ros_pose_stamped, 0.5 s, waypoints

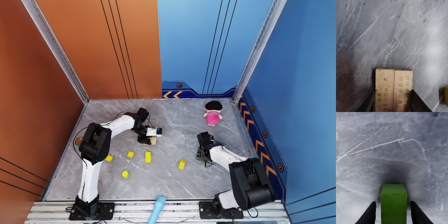R 264 -273 22, 31 -11 -95, -32 -95 0, 52. L 383 58 22, 0 -35 -94, -100 4 -1, 48. Camera -129 -65 899, 65 0 -76, -1 -100 -1
right_pose: {position: {x: 0.2642, y: -0.2725, z: 0.0224}, orientation: {x: 0.973, y: -0.161, z: 0.163, w: 0.028}}
right_gripper: {position: 0.0521}
left_pose: {position: {x: 0.3834, y: 0.0582, z: 0.0216}, orientation: {x: 0.682, y: -0.709, z: 0.126, w: 0.124}}
left_gripper: {position: 0.0481}

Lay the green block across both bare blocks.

right_pose: {position: {x: 0.2659, y: -0.2720, z: 0.0227}, orientation: {x: 0.972, y: -0.160, z: 0.167, w: 0.026}}
right_gripper: {position: 0.0228}
left_pose: {position: {x: 0.3813, y: 0.0591, z: 0.0187}, orientation: {x: 0.683, y: -0.710, z: 0.123, w: 0.121}}
left_gripper: {position: 0.0426}
